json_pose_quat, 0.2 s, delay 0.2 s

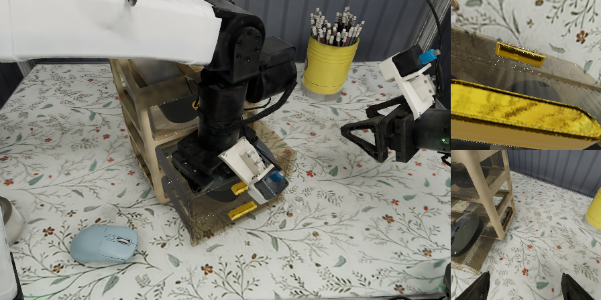R 258 -211 169, 68 60 -42, 65 -76 -3, 72. L 203 32 107, 6 8 -99, -72 69 1, 69. Camera -133 30 497, 71 -3 -70, -4 -100 1
{"right": {"position": [0.258, -0.211, 0.169], "rotation": [0.200, -0.793, -0.281, -0.502], "gripper": 0.072}, "left": {"position": [0.203, 0.032, 0.107], "rotation": [0.045, -0.392, 0.919, 0.025], "gripper": 0.069}}

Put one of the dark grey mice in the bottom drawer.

{"right": {"position": [0.258, -0.211, 0.170], "rotation": [0.200, -0.793, -0.281, -0.503]}, "left": {"position": [0.200, 0.033, 0.109], "rotation": [0.032, -0.409, 0.912, 0.032], "gripper": 0.063}}
